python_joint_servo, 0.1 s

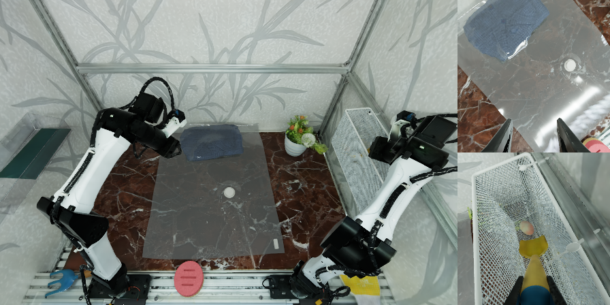R joints -45 91 107 -63 -23 -15, 329 -537 355, 73 -17 -67, -31 -94 -10, 24. L joints -23 104 123 -81 7 12, 365 121 312, 37 -30 -88, -61 -79 1, 45. Camera -121 -71 885, 63 1 -77, 0 -100 0
right.servo_j([-0.780, 1.580, 1.869, -1.098, -0.403, -0.263])
right.gripper.move(0.024)
left.servo_j([-0.405, 1.808, 2.145, -1.409, 0.114, 0.206])
left.gripper.move(0.045)

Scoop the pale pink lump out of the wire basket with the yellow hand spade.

right.servo_j([-0.782, 1.567, 1.843, -1.075, -0.405, -0.261])
right.gripper.move(0.000)
